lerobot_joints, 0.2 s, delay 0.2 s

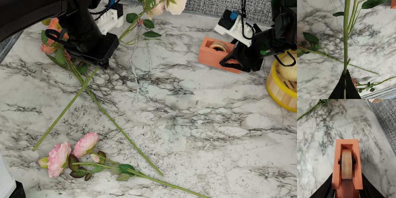R joints 15 142 123 -44 -37 -57, 520 -45 80, 17 67 -72, 98 -16 9, 43. L joints -8 102 82 -57 8 4, 371 230 131, 20 -16 -97, -23 -97 12, 2. Camera -116 -6 711, 58 15 -80, 26 -97 0
{"right_j1.pos": 15.2, "right_j2.pos": 142.4, "right_j3.pos": 122.6, "right_j4.pos": -43.6, "right_j5.pos": -37.3, "right_j6.pos": -57.4, "right_grip.pos": 47, "left_j1.pos": -8.0, "left_j2.pos": 101.9, "left_j3.pos": 81.9, "left_j4.pos": -57.0, "left_j5.pos": 8.0, "left_j6.pos": 4.2, "left_grip.pos": 2}

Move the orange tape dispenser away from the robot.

{"right_j1.pos": 14.7, "right_j2.pos": 145.2, "right_j3.pos": 123.7, "right_j4.pos": -47.3, "right_j5.pos": -41.6, "right_j6.pos": -58.5, "right_grip.pos": 0, "left_j1.pos": -8.0, "left_j2.pos": 101.9, "left_j3.pos": 81.9, "left_j4.pos": -57.0, "left_j5.pos": 8.0, "left_j6.pos": 4.2, "left_grip.pos": 0}
